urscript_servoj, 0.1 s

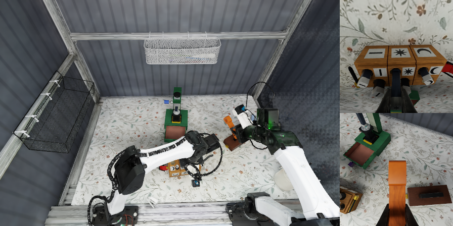R joints 2 61 61 -47 -16 -16, 296 -248 243, 65 30 -70, 42 -91 0, 20. L joints -64 116 102 -75 -10 109, 193 -33 118, 16 6 -98, -12 99 4, 13. Camera -122 54 880, 63 -1 -77, -2 -100 -1
servoj([0.0304, 1.0615, 1.0680, -0.8119, -0.2735, -0.2828]) # right
rq_move(200) # right
servoj([-1.1210, 2.0179, 1.7756, -1.3082, -0.1764, 1.8987]) # left
rq_move(220) # left

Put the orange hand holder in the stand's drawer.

rq_move(255) # right
servoj([-1.1177, 1.9954, 1.7163, -1.2511, -0.1691, 1.9037]) # left
rq_move(255) # left
